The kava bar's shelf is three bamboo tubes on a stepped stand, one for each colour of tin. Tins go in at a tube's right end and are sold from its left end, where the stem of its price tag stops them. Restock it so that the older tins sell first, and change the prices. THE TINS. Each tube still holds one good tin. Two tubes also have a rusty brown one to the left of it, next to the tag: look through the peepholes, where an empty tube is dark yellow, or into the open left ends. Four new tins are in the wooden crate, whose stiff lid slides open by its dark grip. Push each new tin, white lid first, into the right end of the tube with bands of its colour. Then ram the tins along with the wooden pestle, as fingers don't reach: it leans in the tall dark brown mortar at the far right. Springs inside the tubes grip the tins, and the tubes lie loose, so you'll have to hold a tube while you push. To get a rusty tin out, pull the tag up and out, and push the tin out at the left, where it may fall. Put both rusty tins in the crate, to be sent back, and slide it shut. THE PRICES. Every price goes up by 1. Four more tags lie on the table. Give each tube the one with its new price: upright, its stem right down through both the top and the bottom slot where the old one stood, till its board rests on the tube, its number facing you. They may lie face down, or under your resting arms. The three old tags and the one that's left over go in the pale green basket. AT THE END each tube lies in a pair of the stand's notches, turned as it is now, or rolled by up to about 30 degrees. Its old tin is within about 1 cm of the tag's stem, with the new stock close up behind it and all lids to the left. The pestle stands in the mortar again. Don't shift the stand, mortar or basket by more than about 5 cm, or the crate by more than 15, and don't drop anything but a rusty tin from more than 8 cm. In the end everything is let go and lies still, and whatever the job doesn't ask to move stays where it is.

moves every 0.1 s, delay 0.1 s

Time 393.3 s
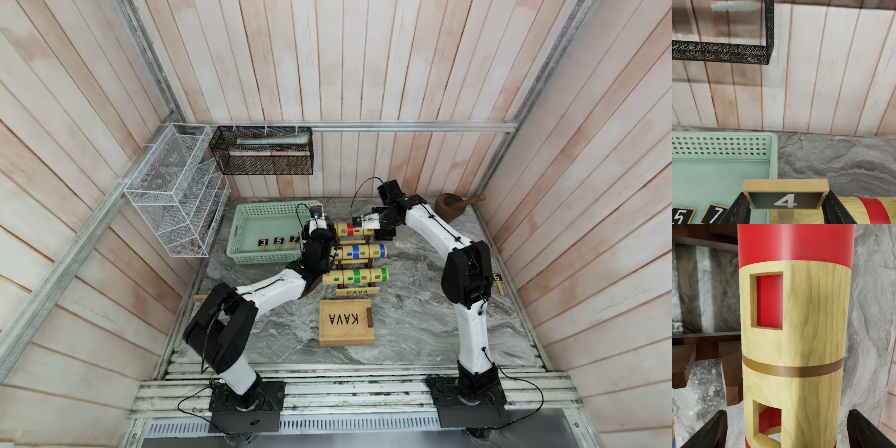C551 R535699404473588539495458591072 L487669393498516599600494503043

hold
R500500500500500501462 L501504502
R500500500500500501462 L501506504
R500500500500500500481 L501507506501499500490
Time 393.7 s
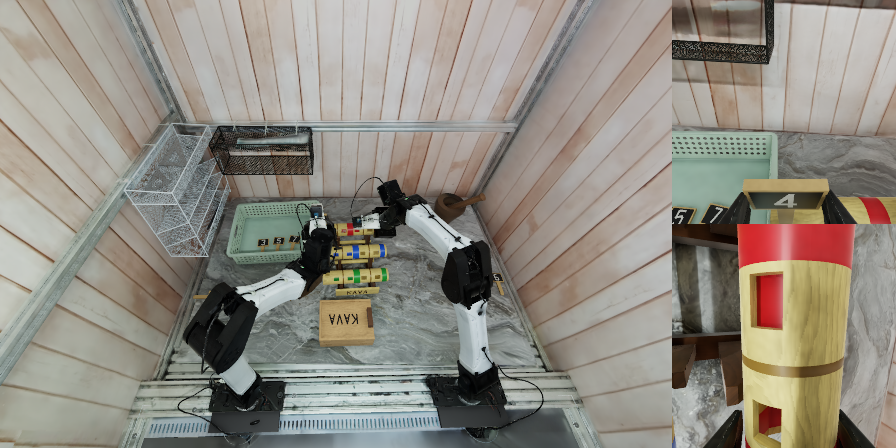C551 R535699404473588539495458591049 L487669393498516599600494503043

R500500499500500500489 L502509508
R500500500500500501489 L502511510
R500500500500500501489 L501510509
L499506507
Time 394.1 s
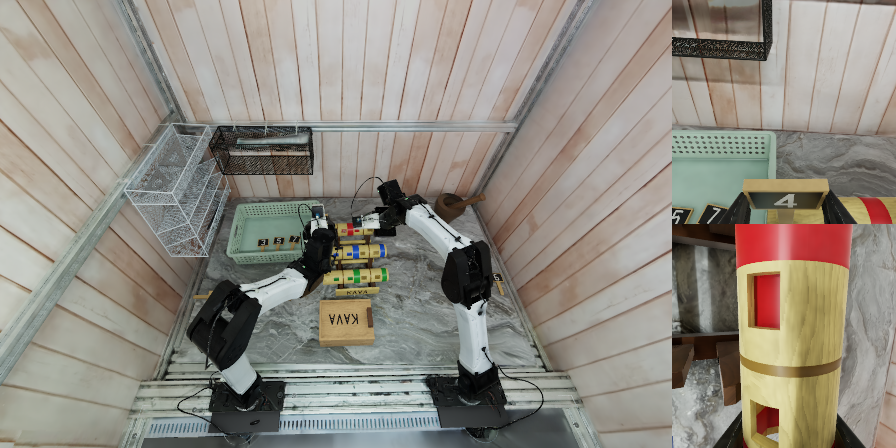C551 R535699404473588539495458591046 L488671394498516599600495503043

L499503505
L499502505
L499503505
L499503504
